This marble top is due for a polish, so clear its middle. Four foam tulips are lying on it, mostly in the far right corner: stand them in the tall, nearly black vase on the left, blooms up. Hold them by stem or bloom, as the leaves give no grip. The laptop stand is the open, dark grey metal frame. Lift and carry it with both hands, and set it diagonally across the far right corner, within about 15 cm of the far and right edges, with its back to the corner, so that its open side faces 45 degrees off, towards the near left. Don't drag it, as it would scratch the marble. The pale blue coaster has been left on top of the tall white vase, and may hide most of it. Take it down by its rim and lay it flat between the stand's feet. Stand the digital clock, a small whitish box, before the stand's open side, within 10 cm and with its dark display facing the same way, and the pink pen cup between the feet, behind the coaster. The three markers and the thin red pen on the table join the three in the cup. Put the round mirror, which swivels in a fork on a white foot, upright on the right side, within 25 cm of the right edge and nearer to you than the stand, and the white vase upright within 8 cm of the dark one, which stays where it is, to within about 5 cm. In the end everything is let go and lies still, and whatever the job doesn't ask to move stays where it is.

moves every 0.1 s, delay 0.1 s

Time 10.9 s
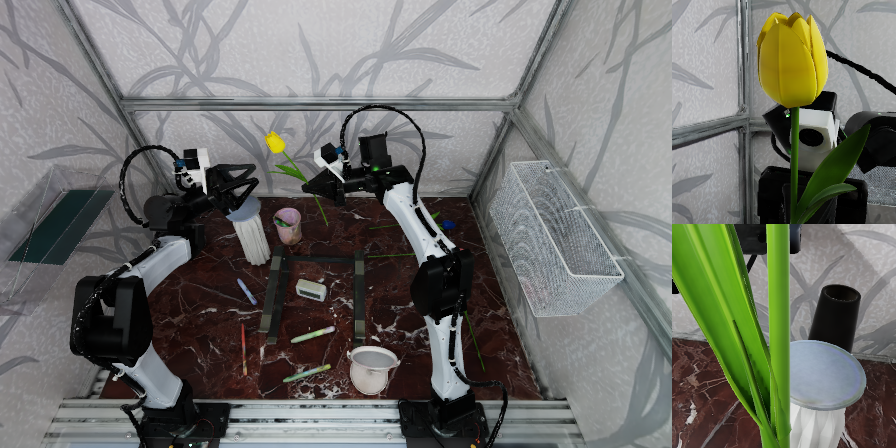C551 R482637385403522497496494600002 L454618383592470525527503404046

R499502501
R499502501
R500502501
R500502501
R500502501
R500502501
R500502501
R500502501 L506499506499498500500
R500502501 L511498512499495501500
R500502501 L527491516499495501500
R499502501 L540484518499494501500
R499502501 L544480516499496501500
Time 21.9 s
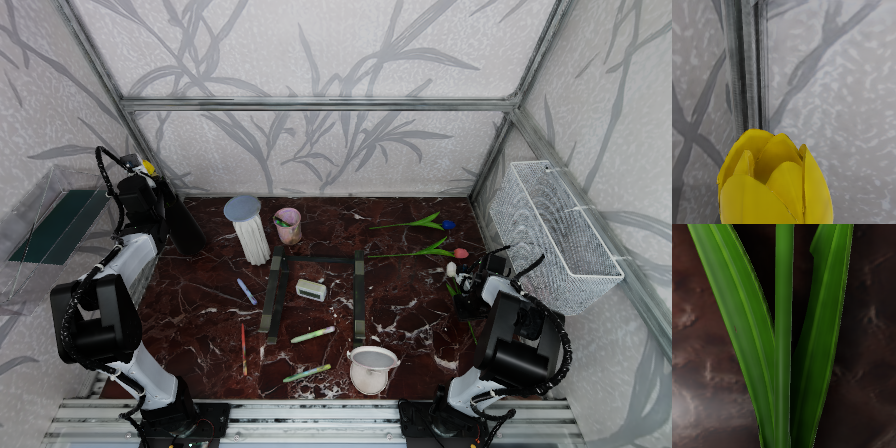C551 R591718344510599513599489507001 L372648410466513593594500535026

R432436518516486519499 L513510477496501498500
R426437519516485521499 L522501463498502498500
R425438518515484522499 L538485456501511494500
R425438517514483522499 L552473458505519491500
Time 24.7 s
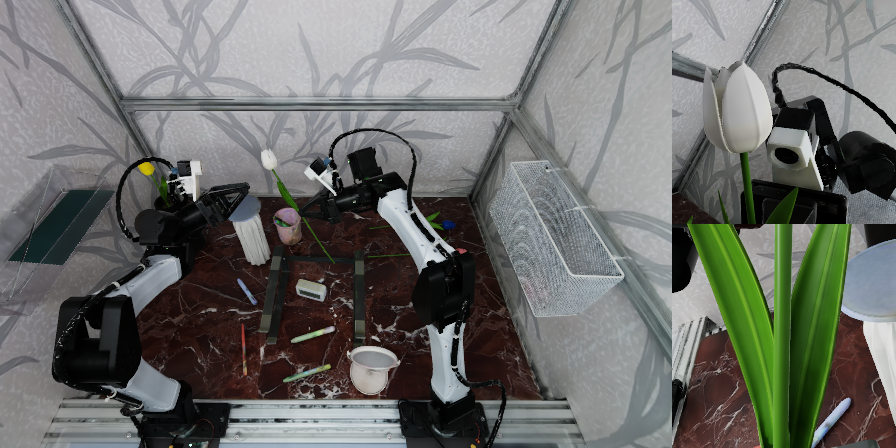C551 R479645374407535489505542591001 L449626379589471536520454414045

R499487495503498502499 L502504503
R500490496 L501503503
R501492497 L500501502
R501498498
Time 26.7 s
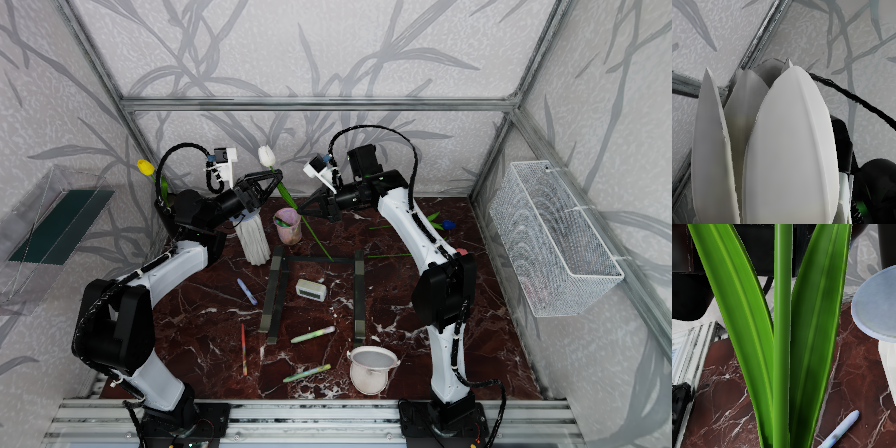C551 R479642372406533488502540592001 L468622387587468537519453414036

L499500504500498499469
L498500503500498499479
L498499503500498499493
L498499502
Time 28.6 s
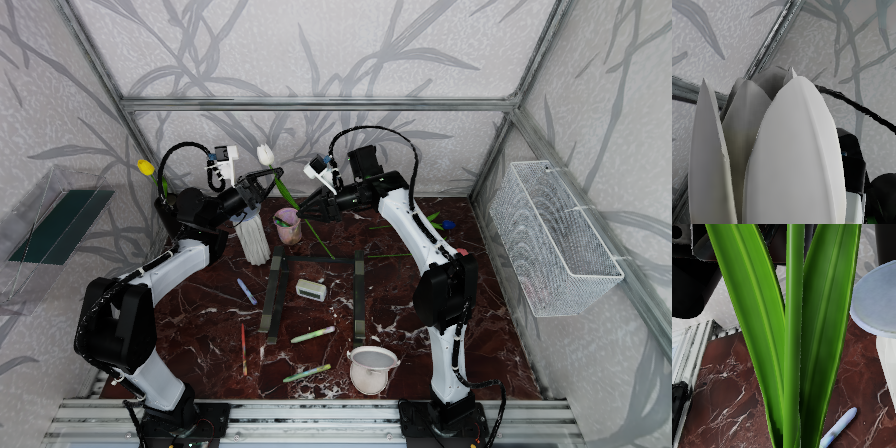C551 R479642372407534488503540592030 L468622388586467539521452415000

R542494502493503496500 L491495514498492503500
R552500508485513490500 L479480527499484505500
R554517511474521484500 L468465538500477506500
R553528508466528479505 L455453544501471508500
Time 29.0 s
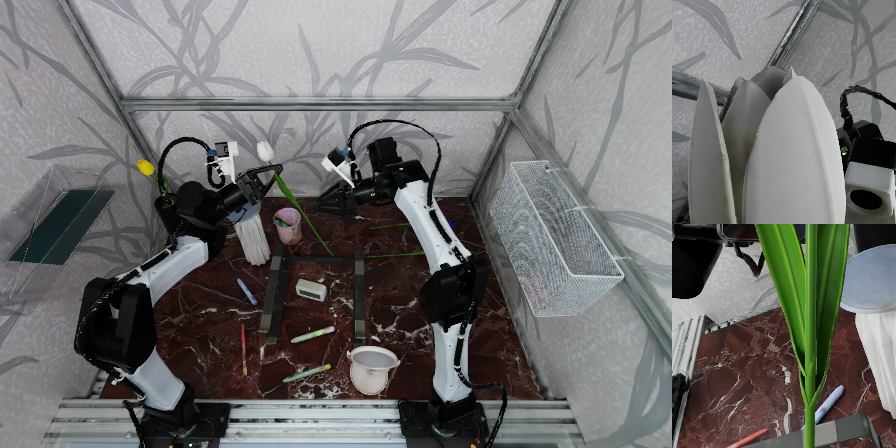C551 R489638373407537493509540591030 L467622391585470543525451417000

R553528504464533477505 L448451545501468509500
R555524501465536477505 L442457543499466512500
R556522501467538478500 L438465542497464514500
R557523503468540480505 L431477541495462516500
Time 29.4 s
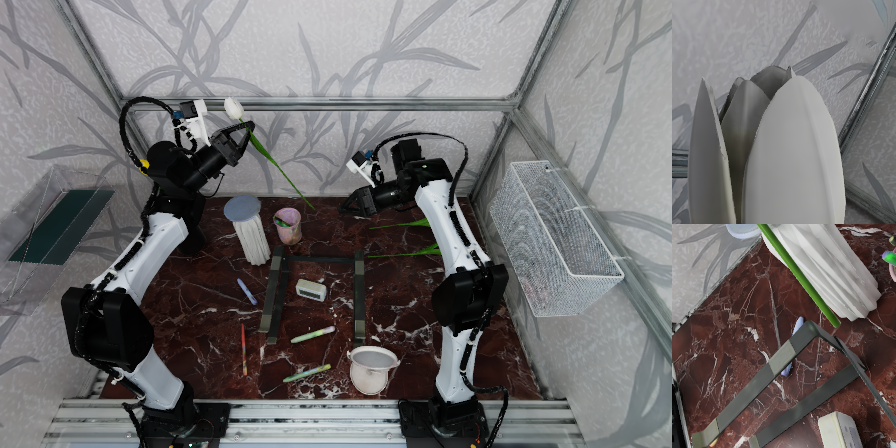C551 R504643377416554506543559568035 L452602403572470563550459424000

R558527503468542481500 L425488540493461518500
R558528504470543483505 L418499533491460520500
R559526503471544484500 L414503525490459522500
R559524503474546485500 L412509513490460523500
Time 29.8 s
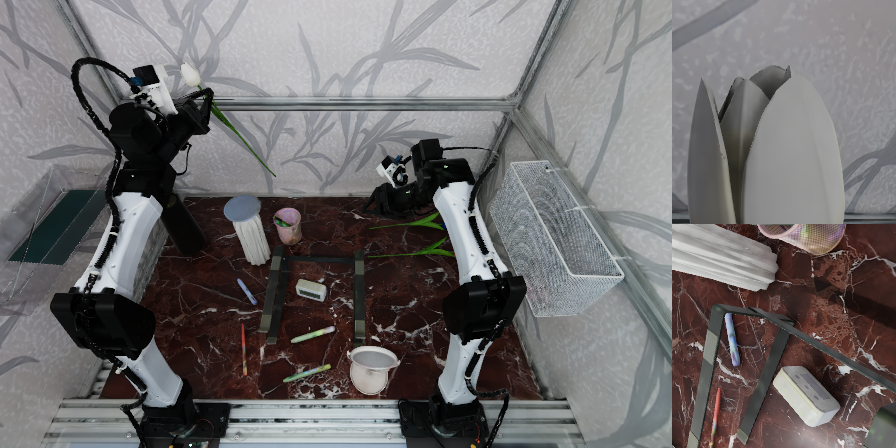C551 R519647379433572519573562528041 L431588412547477585579469448000

R559522502476547485500 L413512503490461524500
R560522501479548486505 L417522494489464523500
R560521501481548486505 L422527486488466521500
R562521501483549487505 L441523482490475516500
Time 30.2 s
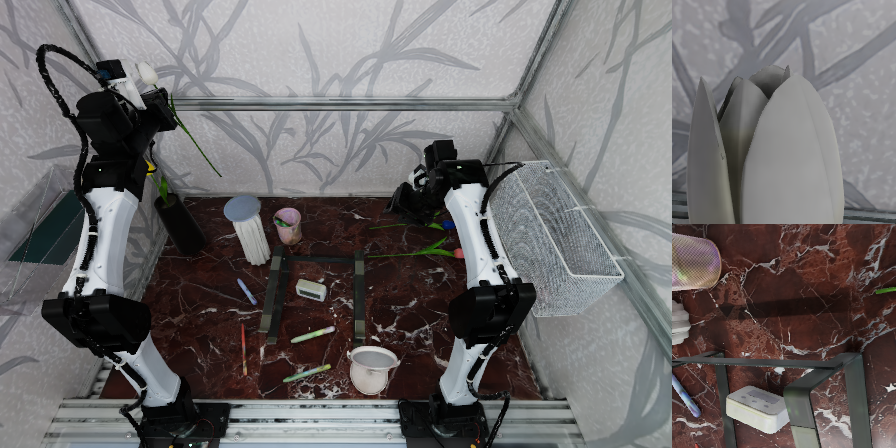C551 R536652381457586528583550475045 L401591415510493599599487489000

R562519502486550487500 L459515479493483512500
R562519501488551487500 L481498479498492507500
R562518500490551487500 L495488481502497504500
R563516500493552486500 L501484483503499502500
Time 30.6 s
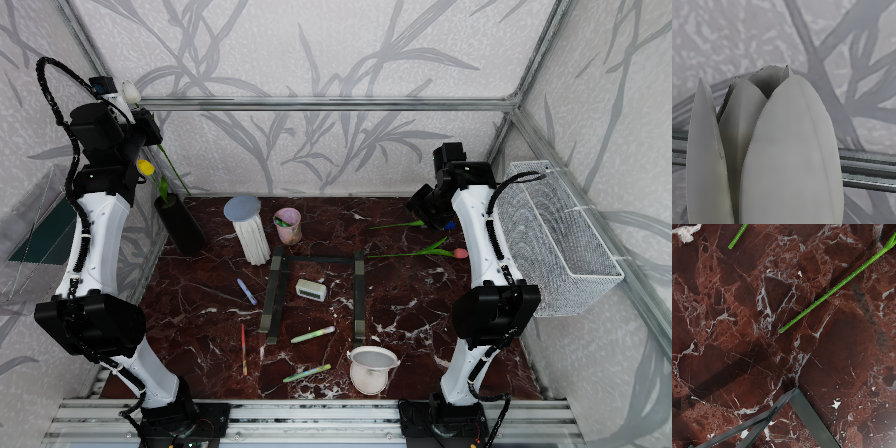C551 R552657384482593531566535434049 L388600413493504600600496507000

R564516500496552486500 L501485485503500502500
R564518501498552485500 L501486487503500502500
R563518503500551485500 L501486487503500502500
R557519506502545485500 L501486487503500502500
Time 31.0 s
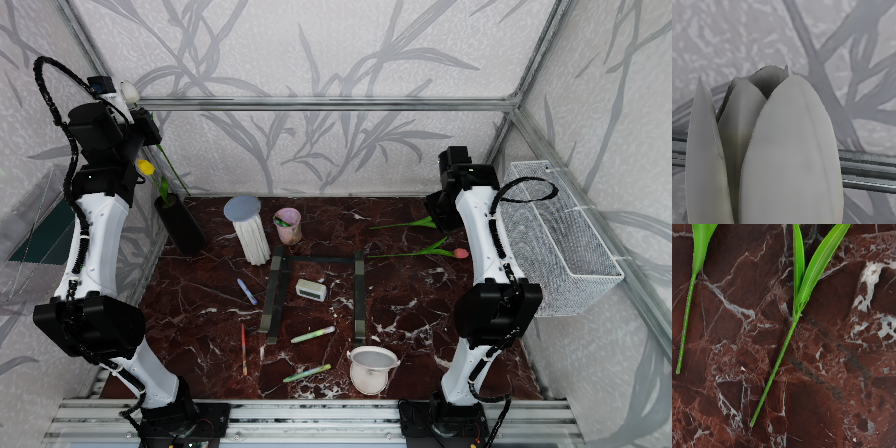C551 R568661384507595530531527409049 L388599412493504600600496508000

R551525509501540487500 L501487488502500502500
R531535509497524491500 L500490491
R515541508493511494500 L500497496
R507533505493504496500 L499503501
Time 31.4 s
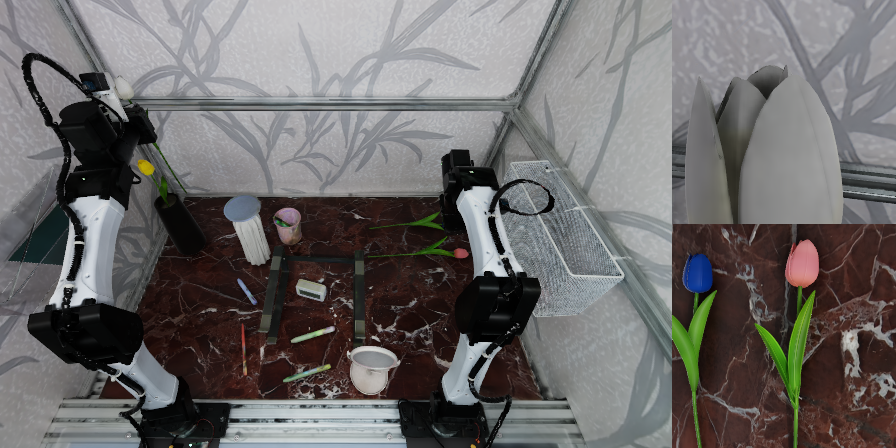C551 R580665386525593527502528404049 L388594409492500600600498508000

R506522504495502496500 L500505503
R508515504496502496500 L500505503
R508514502496501496500 L500504503
R508513501495501496500 L500503503
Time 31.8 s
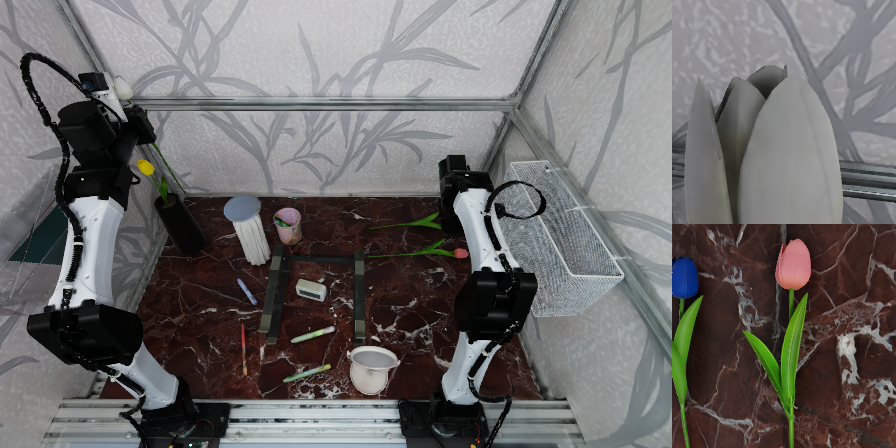C551 R580669387525593526500527404049 L388595408492501600600498508000

R508513500495501496500 L500503502
R507511500495501497500 L501502502
R505508500496501498500 L501502502
R503504499 L501502502
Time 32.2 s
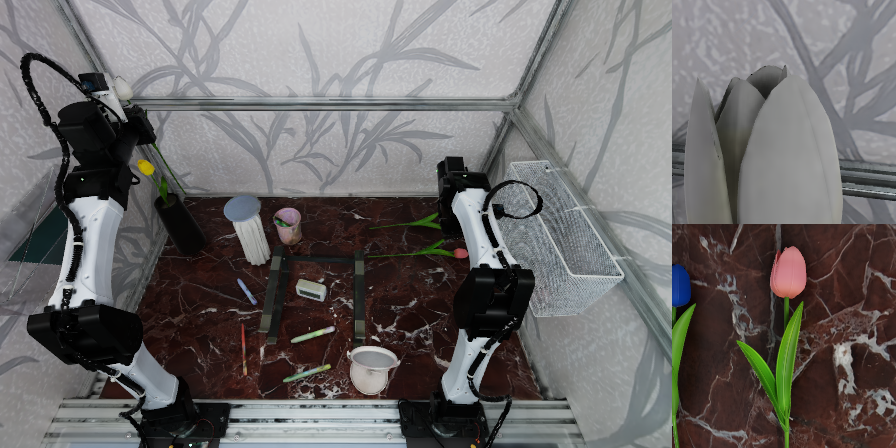C551 R581672387528593523500524403049 L388595408492501600600498508000

L501502502
R500497498 L500502502
R499497498 L500502502
R499497499 L500502502
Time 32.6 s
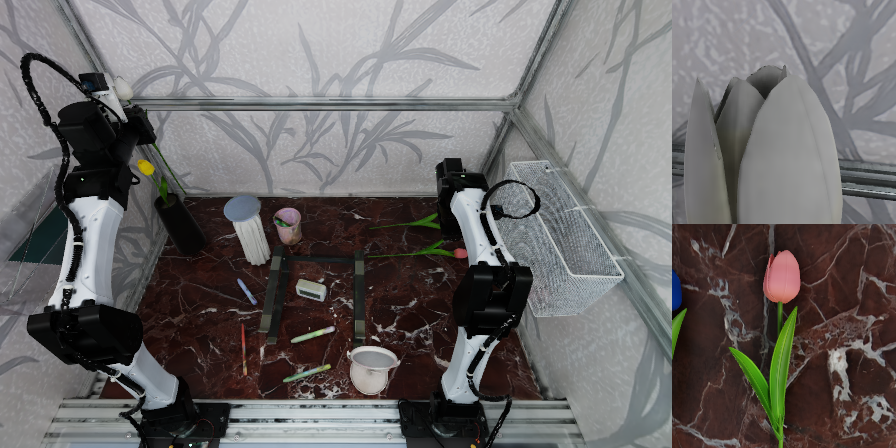C551 R581673387529593521500522403049 L388595408492501600600498508000

R500497500 L500502502
R500497500 L500502502
R500498500 L500502502
L500502502
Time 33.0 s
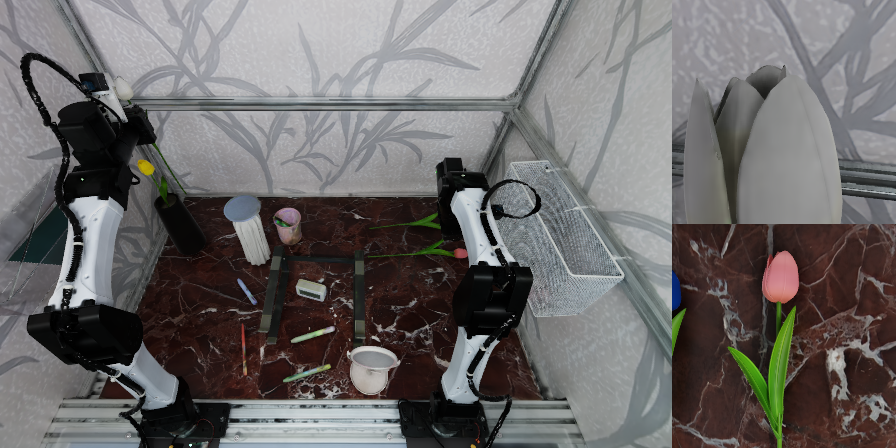C551 R581673387529593521500522403049 L388595408492501600600498508000

L500501502
hold
hold
hold
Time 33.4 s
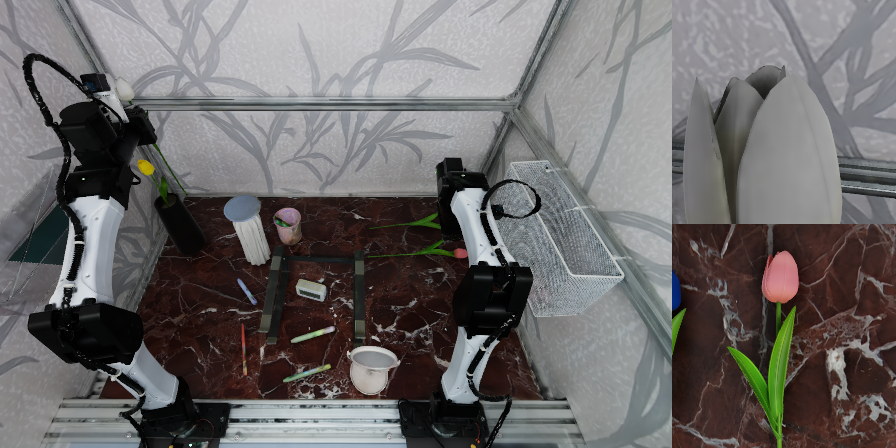C551 R581673387529593521500522403049 L388596409492502600600498508000

L500497499
L500498499
L500497499
L500498499
R499503504502501498500 L491498496501494500500
R498508507502502497500 L482498493502488500500
R493523512502503494500 L473500489502483500500
R488538516500504491500 L468501486502480500500
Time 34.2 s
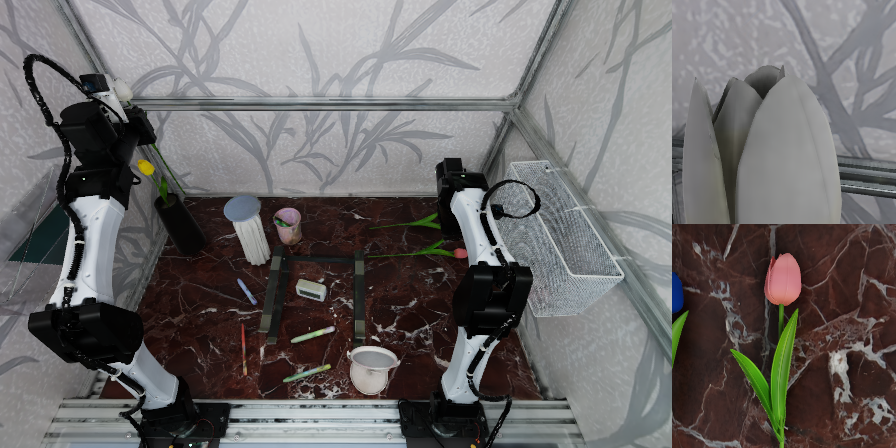C551 R582673387530593522500523403049 L386596409488502599599498512000

R479558520498503489500 L467500483502480500500
R475572523496503488500 L467493479504480500500
R475579521494503489500 L471489479505483501500
R475577520495503491500 L474488480506485501500
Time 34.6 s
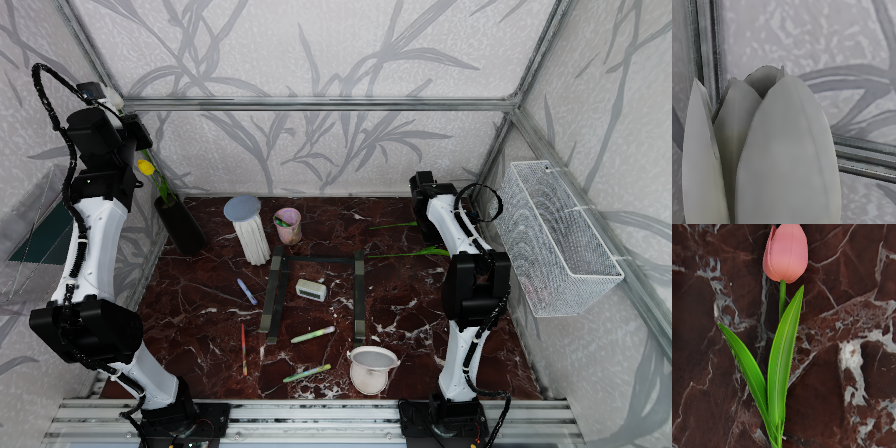C551 R575686391537591519502520402049 L379601408474505596597498526000

R479565517497503493500 L481490486506490501500
R482555514499502495500 L485493493506494501500
R488544512500502497500 L488497499505496501500
R492537511 L489500504505497501500
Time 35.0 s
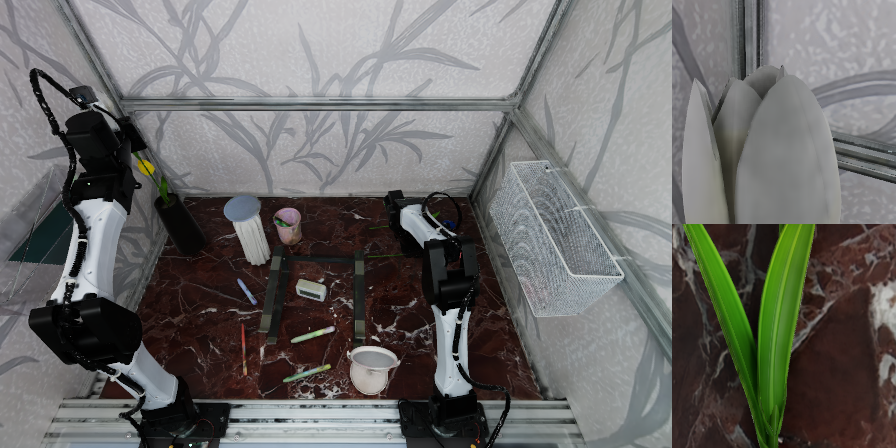C551 R565710396542590513505512401049 L373602407465503593593498536000

R500529509501501498500 L490508507504498501500
R504524506 L490517510503499501500
R507520504 L494527509501501502500
R508522500499501497500 L498529507500503503500
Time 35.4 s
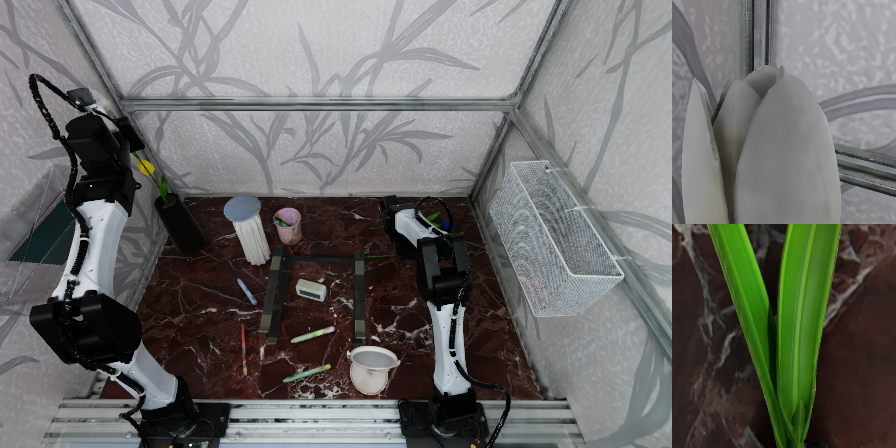C551 R564716399542590514505513401049 L372602408463499593593497536000

R507524496497501497500 L497531502501498502500
R507526494495501497500 L492529495502493502500
R507523493495501497500 L486531487505480498500
R507520492495501497500 L481532481507469494500
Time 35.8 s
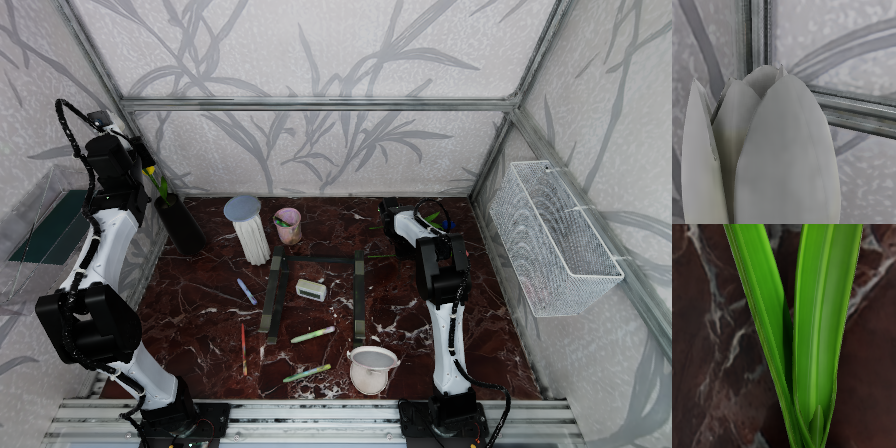C551 R563719401542589516505515401049 L370619411462504592593499538000

R507517492496501497500 L484534483508471493500
R507516492496501497500 L489539489508477492500
R507516492496501497482 L493549496506488493500
R506516492496501497482 L498558501504495494500
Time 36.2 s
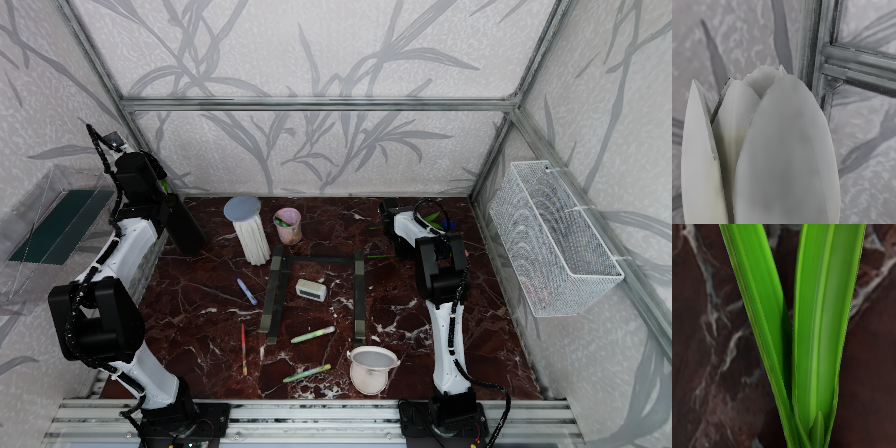C551 R564720401542589516505515401045 L368631408443504582582494557000

R506516492496501497475 L499555501502498495500
R505514493496501498485 L500546500502499496500
R504514494496501499476 L500532499502499497500
R502513495496501500483 L501525498
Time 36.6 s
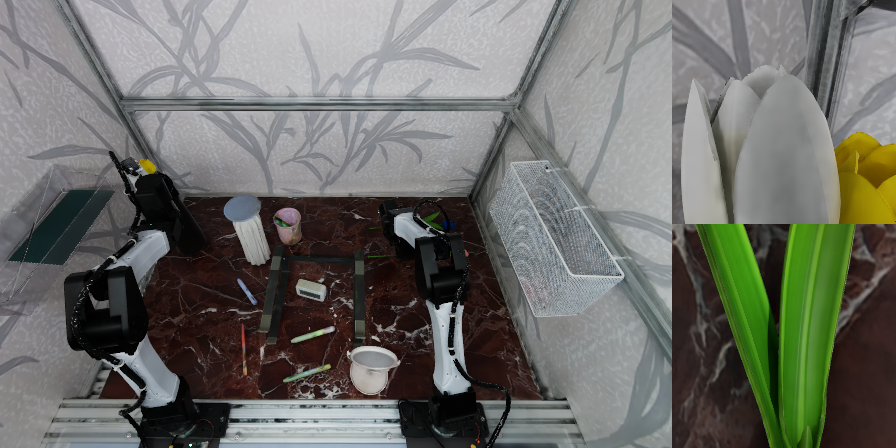C551 R565720400544588515505514401011 L368650409442508581581491559000

R502512494496501500500 L501516498501499499516
R502512493496501500500 L500512498500499499516
R502505491495500500500 L501508498500499499522
R502498489494500500500 L501507498500499499511
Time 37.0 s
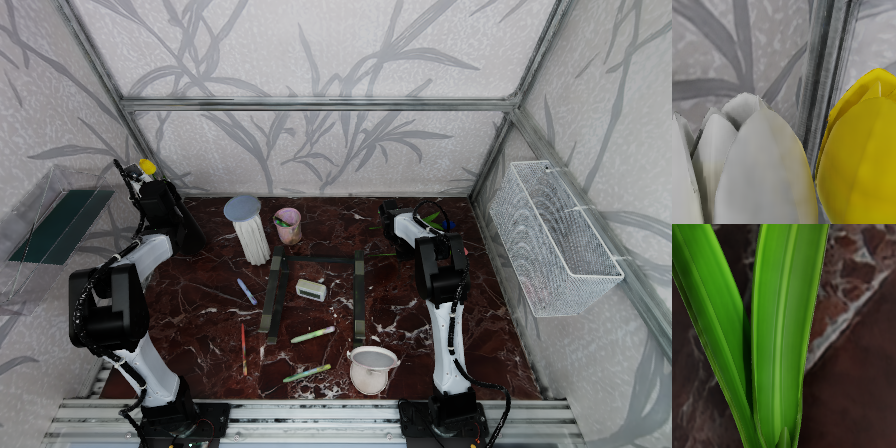C551 R565721400545588515505514401002 L368653409442508581580490559018

R497482492494497500498 L500508497499498499506
R493466495494494501498 L500508497
R475451509499485502499 L503508492
R456440524505477505499 L506505488499497500500
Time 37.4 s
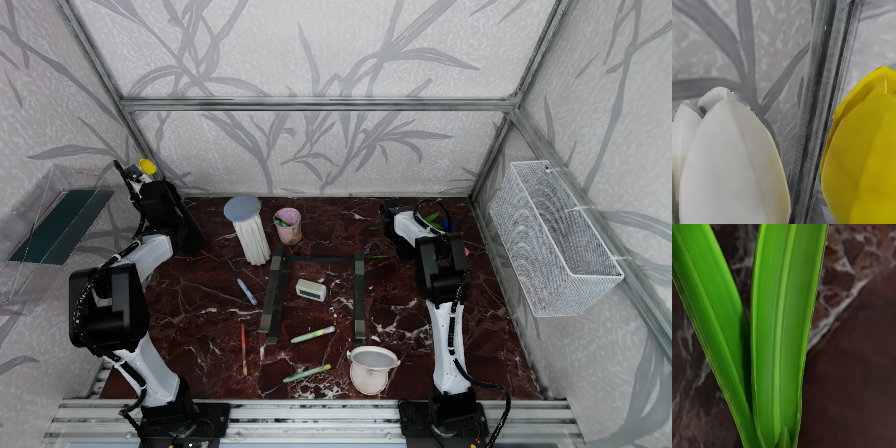C551 R565719398545588512506510401002 L368654408442507581580490559026

R440433532510470506499 L516502476
R429426536513466506499 L524492467501498500500
R425419536517463506499 L537483462501506498500
R427413535519462506499 L546474463501512497500
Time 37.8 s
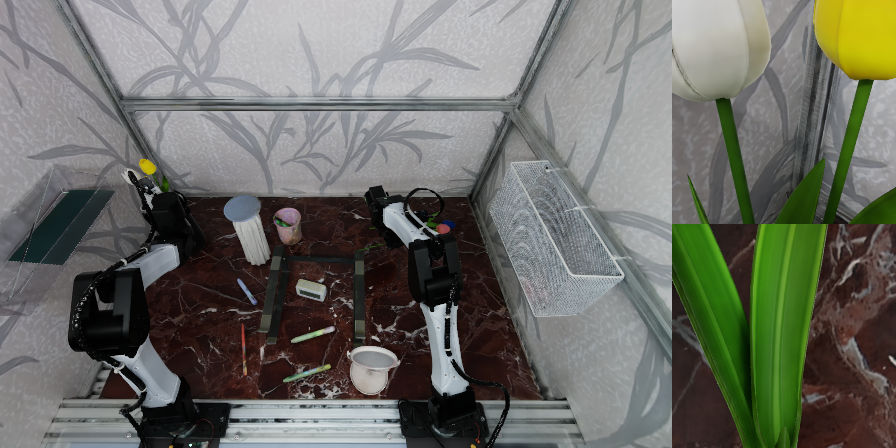C551 R549708407537589526533513407002 L374662402442514580580493559026

R426409532523461505499 L559468469498524494505
R424404532526459505499 L572470477493535492505
R421400526530457503499 L578469480491542490508
R418395522534456503499 L581470479490545490505
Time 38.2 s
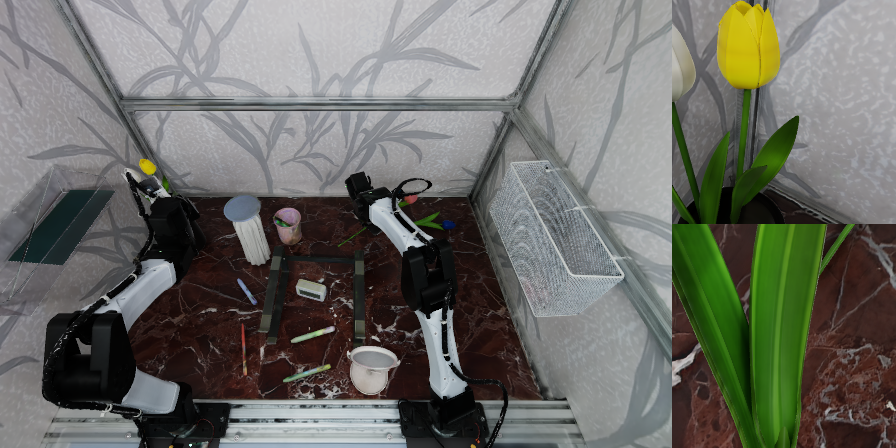C551 R528692414521585548564524427002 L391650393462515591591488540032

R418391513538456502499 L581466478490546490507
R420392504540456501499 L582458477492546490505
R424394493542457500499 L581455474492546490507
R427393486544458500499 L581455470493545490505
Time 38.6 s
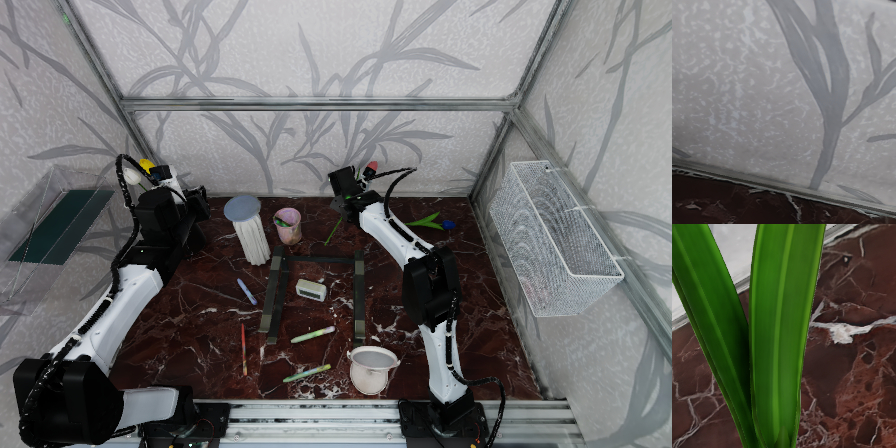C551 R506675414498571570588535467002 L413639390504523597598480500041

R432392475548461499499 L579456467493545490500
R435388468551463500499 L578456465493545490500
R440389456553465501499 L574454467493543491500
R444388448555467502499 L571457472493542492500
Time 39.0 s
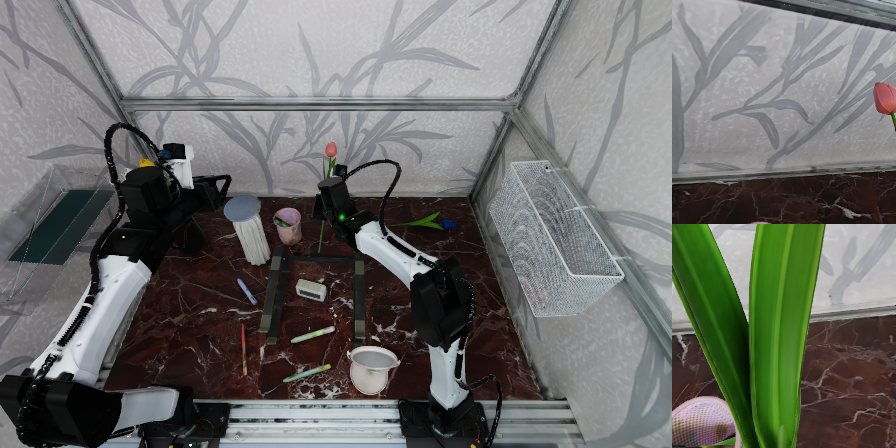C551 R488664405472550582594531513002 L435623385546523586587470462044

R451395440553471504499 L556469479494533494500
R457401434551474506499 L540477484495524496500
R469416445539480509499 L522487488497513498500
R479428457529485511499 L509489492499506499500
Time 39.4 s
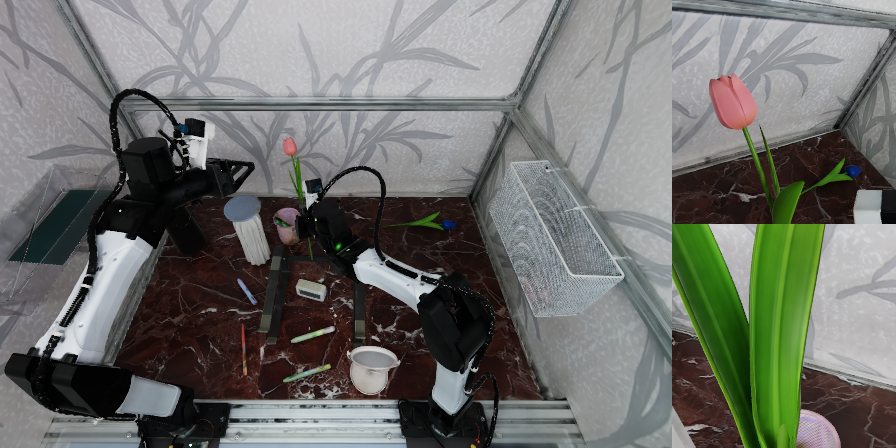C551 R474655388450525583587514547002 L450613383570522568571464439044

R490434473521490512499 L503492493
R496439481516494512499 L502492494
R499442485514495512499 L502491494
R500443486513496511499 L502492494
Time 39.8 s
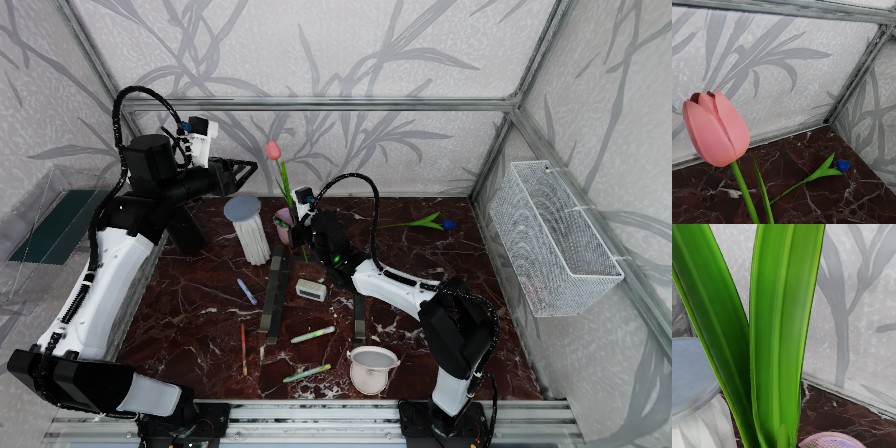C551 R470652383444517581583510555002 L452613383571522566569463438044

R501444487513496511499 L502492494
R501445487512496511499 L502492494
R501449488511496511499 L502492495
R500462491508497508499 L501495496
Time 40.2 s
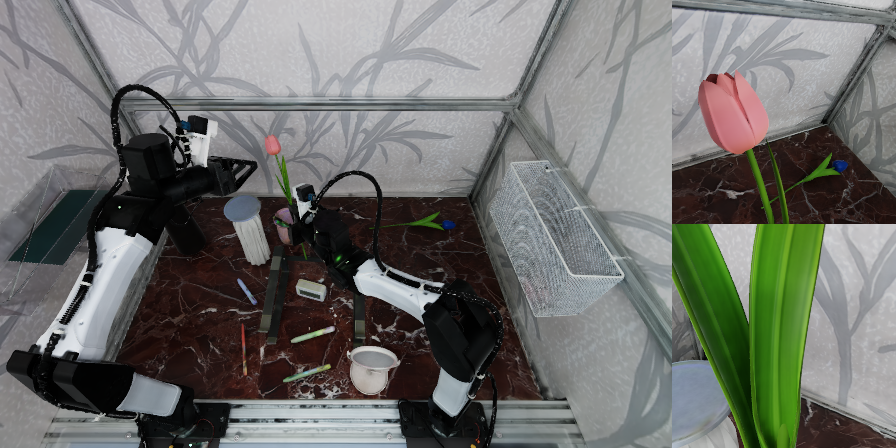C551 R470645382442510581582510557002 L452612382572522566569463437044

R499479495505498505499 L501498497
R497494499
R497501500
R498503501
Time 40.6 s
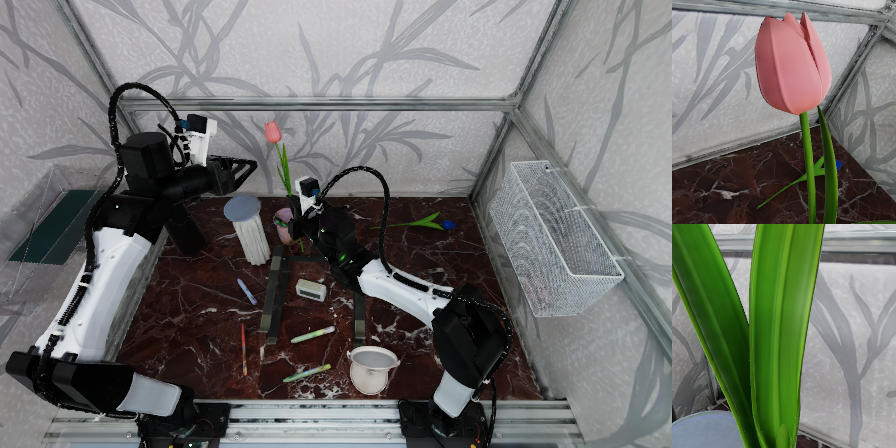C551 R470637380440501580580511559002 L452611381573522565568463437044

R498503502
R499503502
R499503502
R499503502
R499503502
R499503502
R499504502
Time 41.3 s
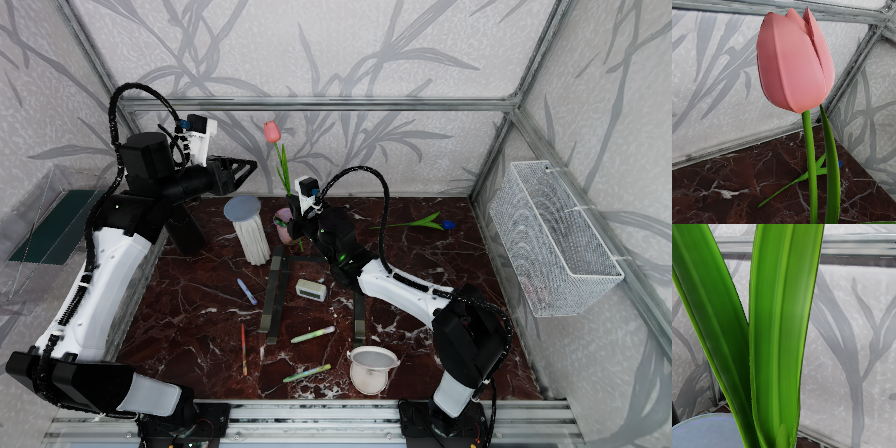C551 R470637379440501580580511560002 L452611381573522565568463437044

R499505502
R499505501
R500504501
R500502500
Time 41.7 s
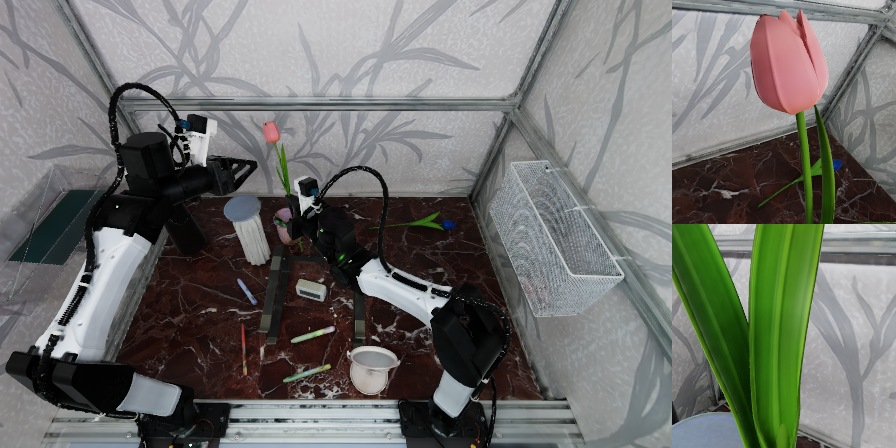C551 R470637380440501580580511559002 L452611381573522565568463437044

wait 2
L502497507500496497500
L505494514500493494500
L516494523500491490500
L525496532499490487500
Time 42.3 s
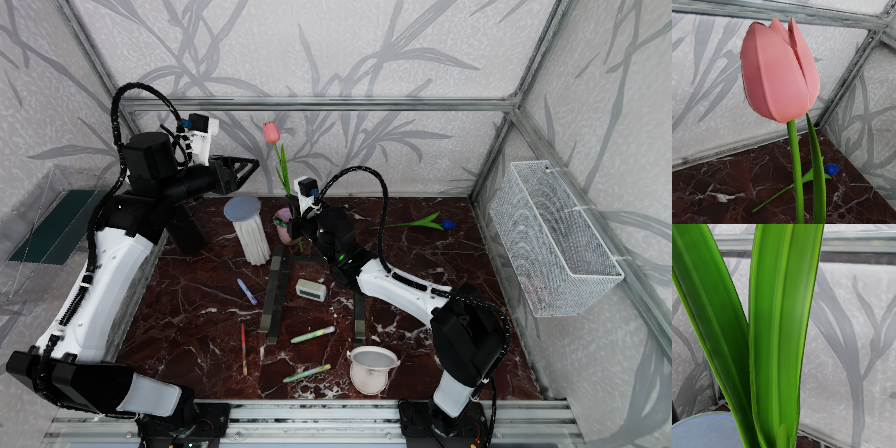C551 R470637380440501580580511560002 L453610381572521566568462437044

L530504536498493490500
L529510537498495493500
L520507531499496496496
L514499523502497498500
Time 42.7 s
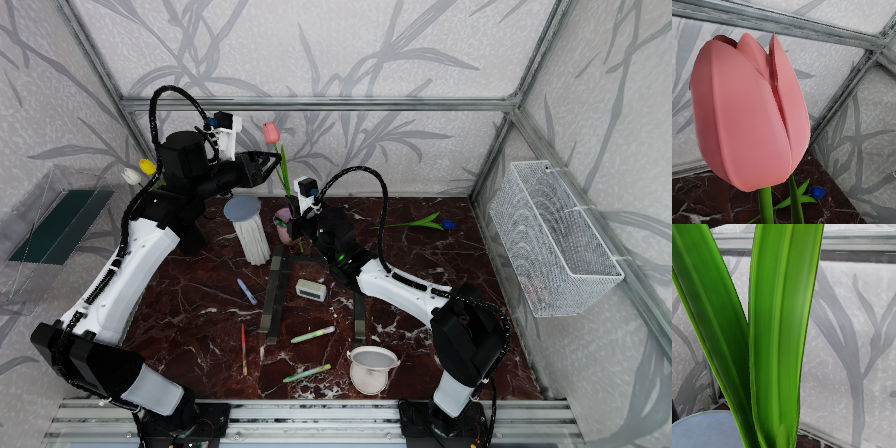C551 R470637380440501580580511560002 L464613388572517567566454441044

L506493514503498498477
L502491509504498498480
L500494508503498498469
L500496508502498499479
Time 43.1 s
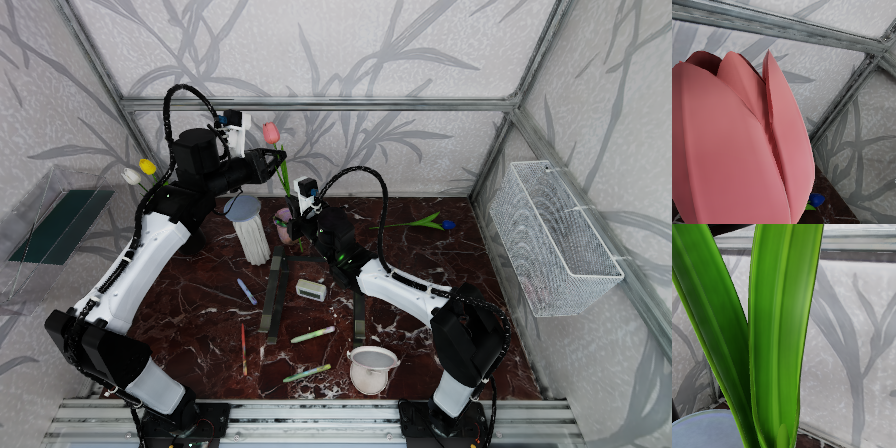C551 R470637380440501580580511559002 L468613392571517568567454441014

L501497506501499499493
R500502501 L502497505
R500502500 L502497504
R499502500 L501497504
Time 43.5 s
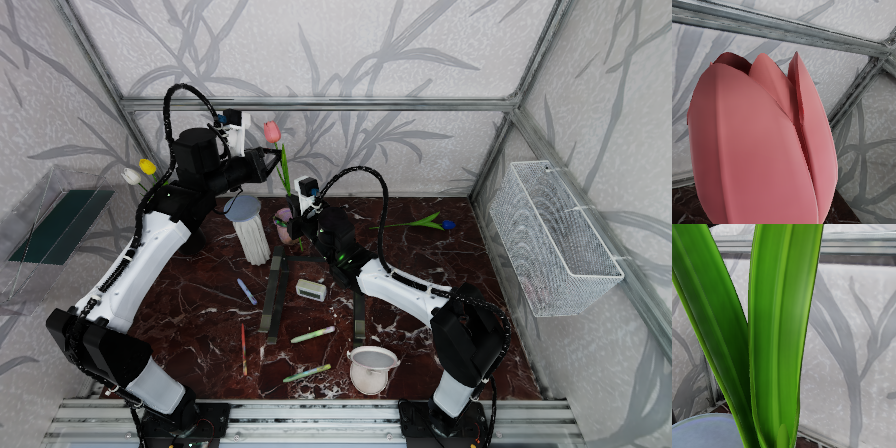C551 R470637380441501581580511559002 L467614393571516568567454442000

R499502499 L500496503
R498501499 L500496503
R498501499500499499516 L500496502
R498501498500499499516 L499496501
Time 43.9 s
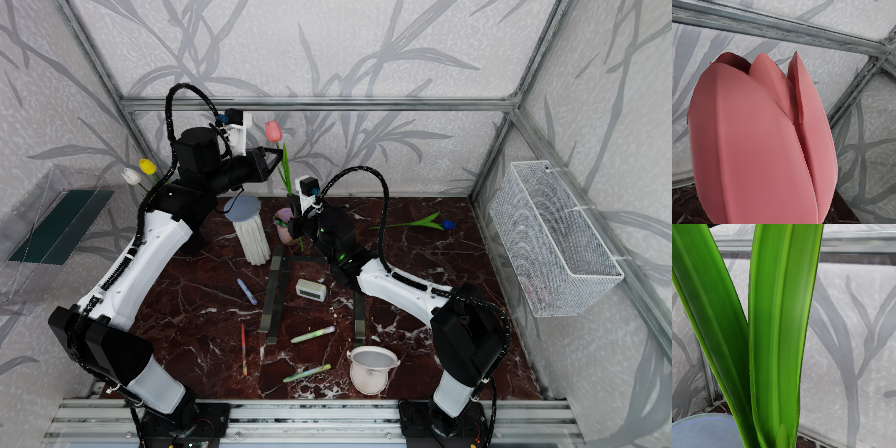C551 R471637380441501581580512558002 L468614393571517568567454441000

R497501498500499499512 L499496500
L498501499
L499501499
L499502499
R500498500501500501513 L499502499
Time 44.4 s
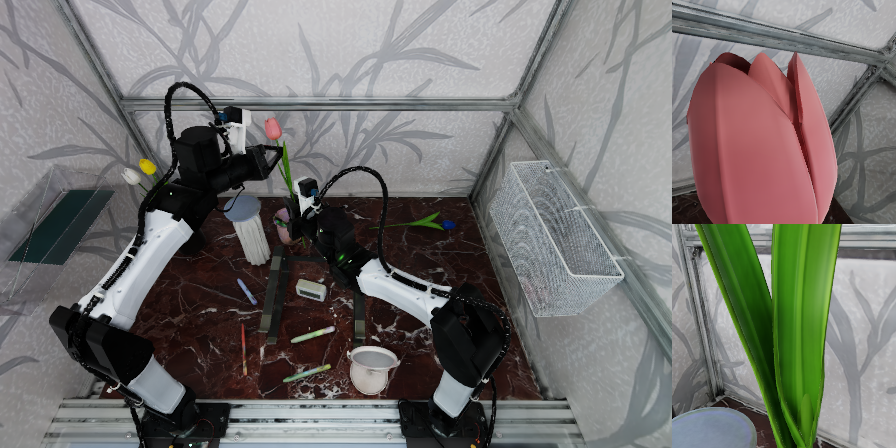C551 R470638380441502580580511559017 L468612394571515569567454442000

R500498500501500501513 L499502499
R506499496500500501507 L498502499
R512500492499501501500 L498503500
R526507483494503502500 L490502495501497502500
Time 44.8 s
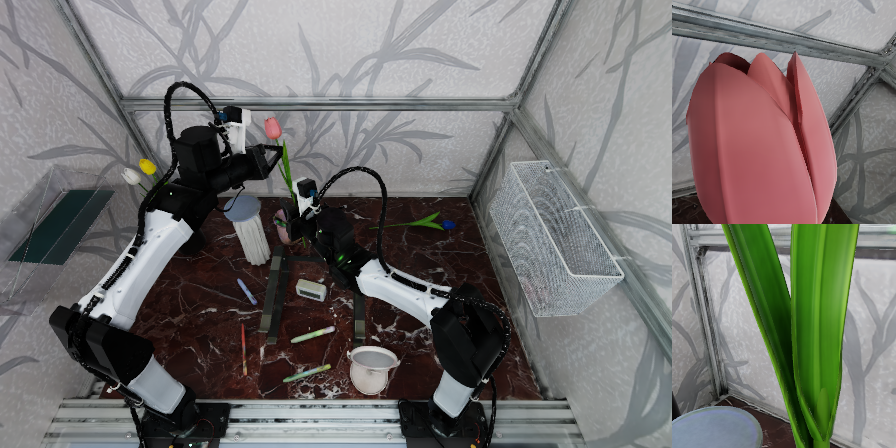C551 R469638379440502580579511560029 L468612394571514569567454441000

R540512474489505504500 L482501489502494503500
R559516482479512508505 L463498474503489504500
R571519496471519511505 L445491460506486505500
R579526512465526513506 L428482454508482506500
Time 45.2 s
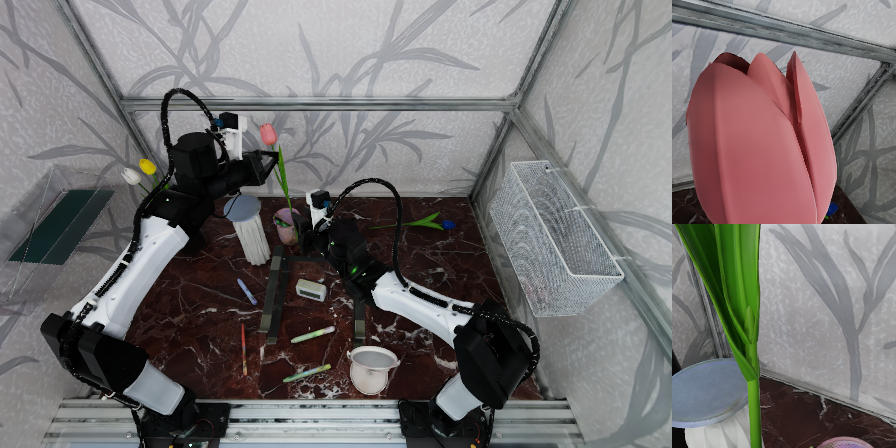C551 R476643372441510580580516558031 L466614392568516571569455444000

R586538522461531513500 L423480454509481507500
R586543522460533513506 L421484467508479509500
R583538520462534514500 L421495480505478510500
R582527517467536516506 L420501502503476510500
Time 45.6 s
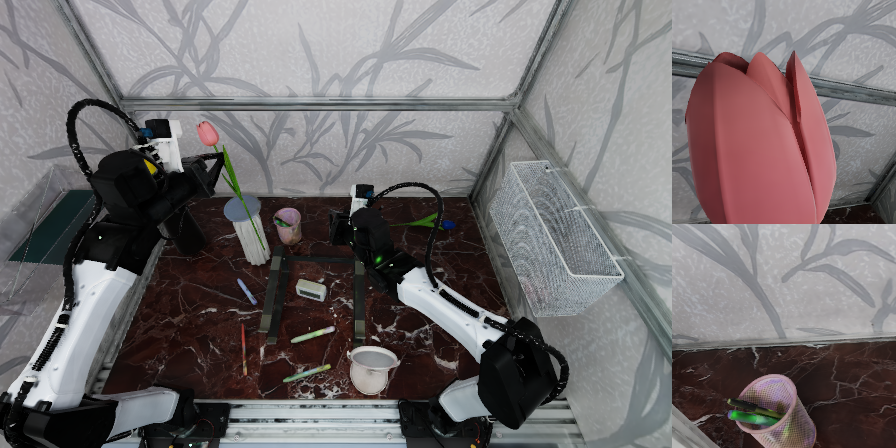C551 R502650380463535586588542521039 L438601376549505587583466455000

R582523516470537516500 L420504516501475510500
R581528515471539516506 L423502532501475509500
R580535515470540515500 L426496542501475508500
R579539514471541514500 L432492553502476508500
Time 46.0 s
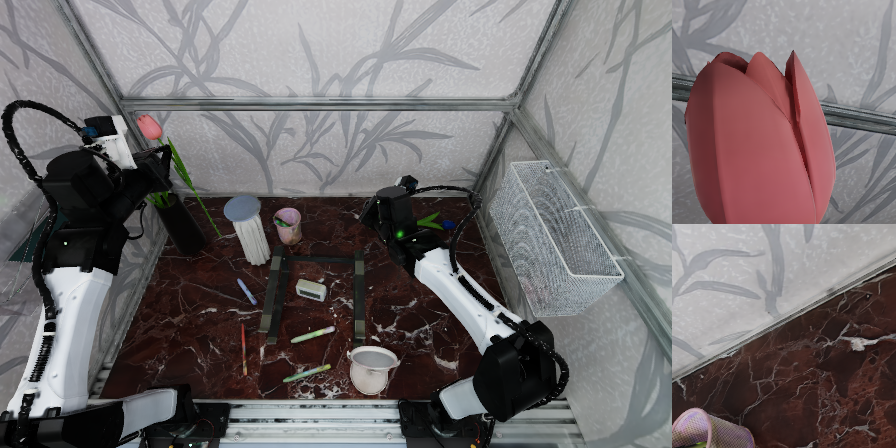C551 R523651387482551584581556483045 L415599378526504596593474476000

R578538511472542514500 L436490557503477507500
R578535508474544513500 L445489559503480507500
R578533506476545512500 L451489559503482506500
R577532504477546511500 L465491545502488505500
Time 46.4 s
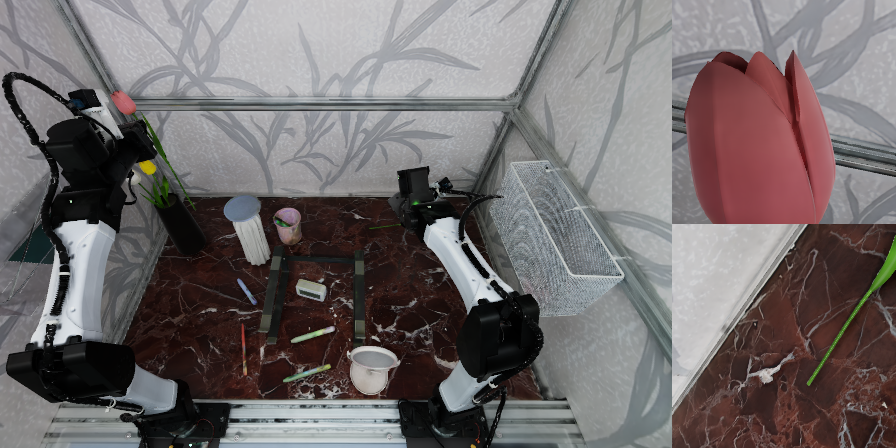C551 R548660398506573568553556436047 L394597399501504600598480500000

R577532501477546509500 L475493532502492504500
R571531505480542507500 L486496514501496502500
R565530507483538505500 L493496505
R542530505487524502500 L496499500
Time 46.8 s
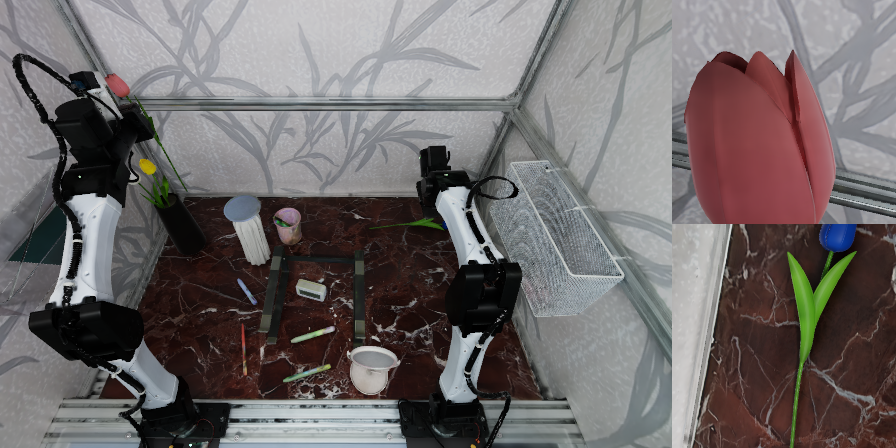C551 R570666408521584550515548413047 L387595409494501600598483506000

R522529501491513499500 L496501501
R510522492492506498500 L496502501
R507512492495504497500 L496502501
R507510491495503497500 L496502501
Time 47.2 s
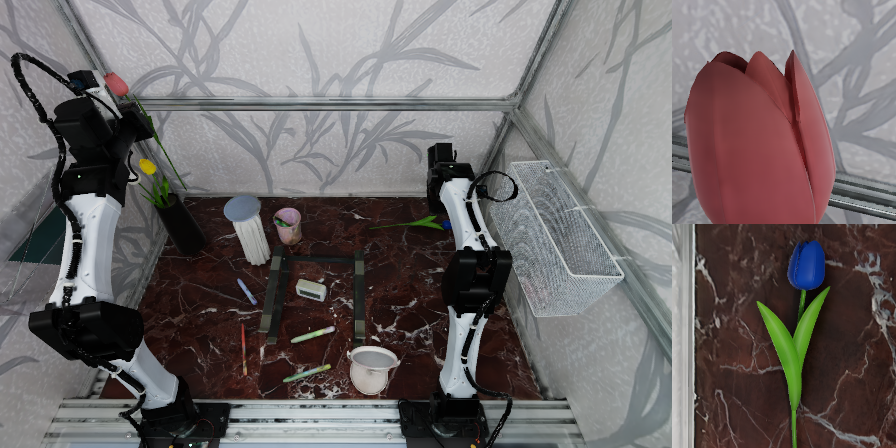C551 R577672412524587542502543410047 L387594409493501600598483507000

R507510491495503497500 L496502501
R507510491495503497500 L497504502
R507510491495503497500 L498505502
R507509492495503497500 L499505502
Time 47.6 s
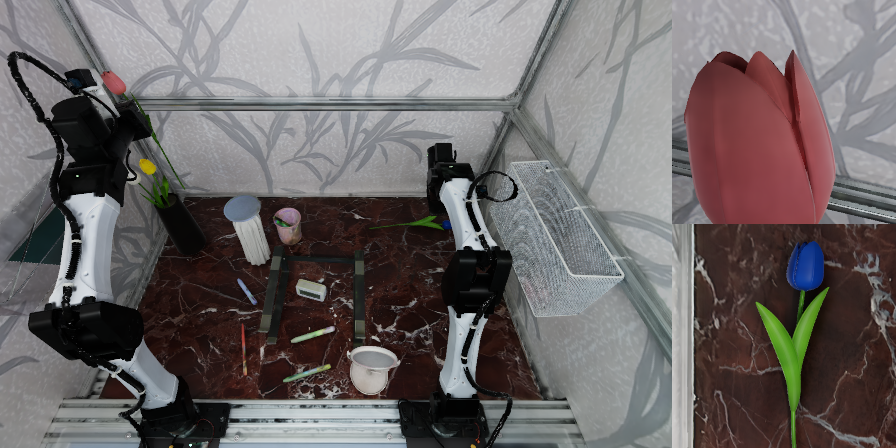C551 R577672412525587542502543410047 L387593409493500600598484507000

R506507493496503497500 L500504501
R504504496498502498500 L500503500
R502504498
R501503499
